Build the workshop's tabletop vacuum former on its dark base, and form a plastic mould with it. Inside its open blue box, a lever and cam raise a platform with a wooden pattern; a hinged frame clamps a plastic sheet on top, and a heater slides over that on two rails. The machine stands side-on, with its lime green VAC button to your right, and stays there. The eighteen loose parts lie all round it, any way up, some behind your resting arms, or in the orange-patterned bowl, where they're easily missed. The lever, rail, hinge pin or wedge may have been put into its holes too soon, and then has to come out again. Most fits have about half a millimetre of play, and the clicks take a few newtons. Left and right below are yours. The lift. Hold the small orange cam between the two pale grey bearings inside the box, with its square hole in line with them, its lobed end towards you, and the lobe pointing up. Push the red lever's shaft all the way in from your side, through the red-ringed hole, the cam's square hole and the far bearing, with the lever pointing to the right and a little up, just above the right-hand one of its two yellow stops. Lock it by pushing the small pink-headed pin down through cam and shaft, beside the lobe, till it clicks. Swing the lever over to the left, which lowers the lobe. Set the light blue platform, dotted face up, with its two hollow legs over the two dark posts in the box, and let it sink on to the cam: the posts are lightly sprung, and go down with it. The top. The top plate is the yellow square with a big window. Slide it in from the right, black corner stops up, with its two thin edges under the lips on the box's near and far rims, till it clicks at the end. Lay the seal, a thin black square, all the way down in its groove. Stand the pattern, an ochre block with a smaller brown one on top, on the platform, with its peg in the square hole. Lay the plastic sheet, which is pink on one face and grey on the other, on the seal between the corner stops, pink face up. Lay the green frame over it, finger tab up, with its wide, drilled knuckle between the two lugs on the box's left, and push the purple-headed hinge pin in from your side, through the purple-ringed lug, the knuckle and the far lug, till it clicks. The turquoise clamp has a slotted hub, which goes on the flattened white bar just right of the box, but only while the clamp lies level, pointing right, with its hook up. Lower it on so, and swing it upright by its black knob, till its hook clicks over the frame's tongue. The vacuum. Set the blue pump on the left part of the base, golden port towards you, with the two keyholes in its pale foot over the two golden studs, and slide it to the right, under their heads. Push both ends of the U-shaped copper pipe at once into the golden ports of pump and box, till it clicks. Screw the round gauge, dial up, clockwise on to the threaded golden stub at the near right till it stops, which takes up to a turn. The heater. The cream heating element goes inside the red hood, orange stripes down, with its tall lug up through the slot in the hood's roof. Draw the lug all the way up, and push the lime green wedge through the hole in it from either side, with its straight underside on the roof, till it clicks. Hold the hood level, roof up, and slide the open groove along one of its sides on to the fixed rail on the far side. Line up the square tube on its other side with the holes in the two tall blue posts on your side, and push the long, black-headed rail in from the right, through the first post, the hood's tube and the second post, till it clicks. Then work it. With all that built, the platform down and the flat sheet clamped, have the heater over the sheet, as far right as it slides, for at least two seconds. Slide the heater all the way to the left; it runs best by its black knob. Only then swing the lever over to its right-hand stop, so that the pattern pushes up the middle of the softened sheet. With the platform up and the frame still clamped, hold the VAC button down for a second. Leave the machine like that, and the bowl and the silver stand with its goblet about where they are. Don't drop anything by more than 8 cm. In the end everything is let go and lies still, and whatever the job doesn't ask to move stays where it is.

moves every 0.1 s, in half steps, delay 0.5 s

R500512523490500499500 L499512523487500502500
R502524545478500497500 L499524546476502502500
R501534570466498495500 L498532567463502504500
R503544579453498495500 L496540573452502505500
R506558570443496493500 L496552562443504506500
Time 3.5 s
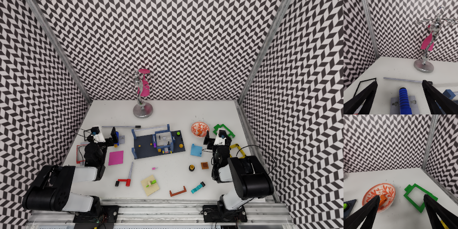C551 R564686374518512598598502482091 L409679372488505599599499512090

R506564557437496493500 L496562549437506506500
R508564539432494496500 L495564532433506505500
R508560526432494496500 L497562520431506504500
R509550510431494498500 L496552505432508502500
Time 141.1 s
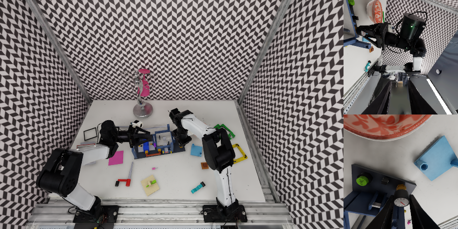C551 R517712366501600493545494411032 L474665352600500499500403524033

R497494503501506503500
R497494503
R497494503
R497496503
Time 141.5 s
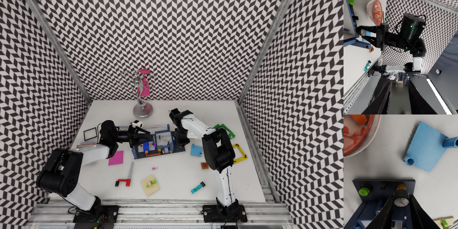C551 R518712366499600493518494402032 L474665352600500499500403524033

R497496503
R497496503
R497496501
R497496501
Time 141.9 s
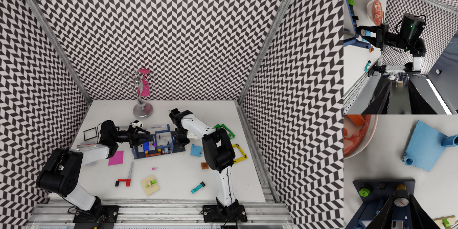C551 R518712366499600493516494401032 L474665352600500499500403524033

R497496501500500500516
R499496502500498500516
R499496502500498500510
hold
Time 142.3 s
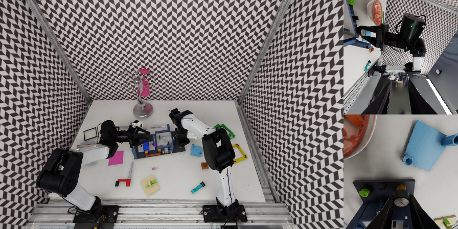C551 R518712366499600493515494401032 L474665352600500499500403524033

R503500497
R505500498
R505500498
R503500497
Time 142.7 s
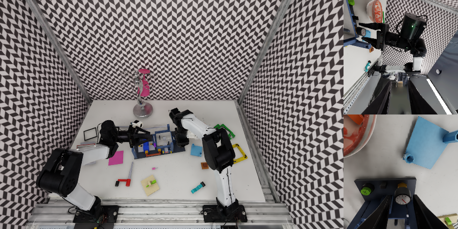C551 R517711366497600494514495401047 L474665352600500499500403524033

R501502496
R502504494
R501504496501458496500
R501504496501418496500
R501504496501384496500
R501504496501368496500
R501504496501360496500
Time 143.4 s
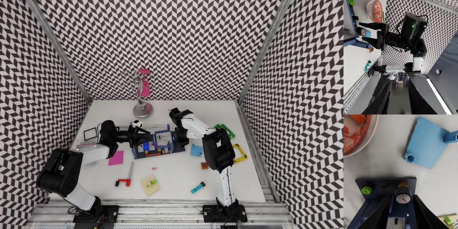C551 R517711366497600494514495401047 L474665352600500499500403524033

R501504496502356494500
R501504496501354496500
R501504498503352497500
R501504498503392497500
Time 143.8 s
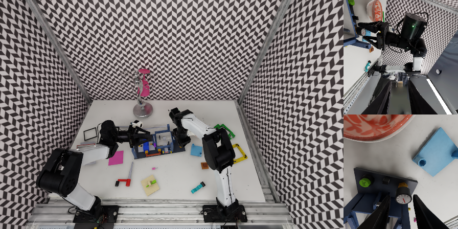C551 R516711367499600494548495412047 L474665352600500499500403524033

R500504500503432499500
R500504500501466498500
R498504499501482498500
R498504499501490498500
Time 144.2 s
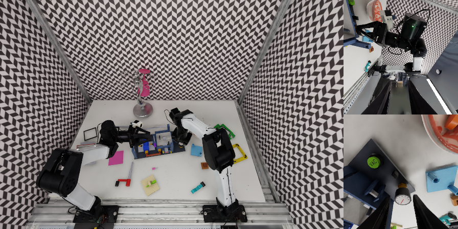C551 R515711367503600495592495462047 L474665352600500499500403524033

R498504499
R498504499
R498504499
R498504499
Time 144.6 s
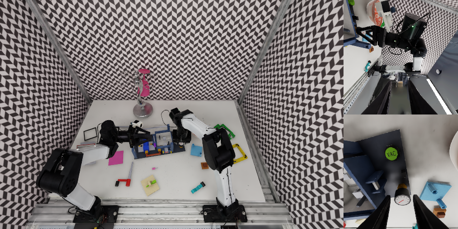C551 R514711366505600497600495496047 L474665352600500499500403524033

R498504499
hold
hold
R501504498
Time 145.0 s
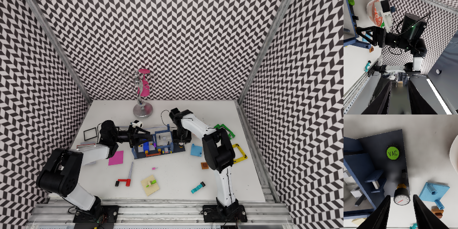C551 R514711366506600497600494500047 L474665352600500499500403524033

hold
R501504498500502500495
R501502498500502500495
R500502500500502500495
R499498502502502501495
R499498502502502501495
R499498502500502500495
R500498500500500500495
R500498500500500500495
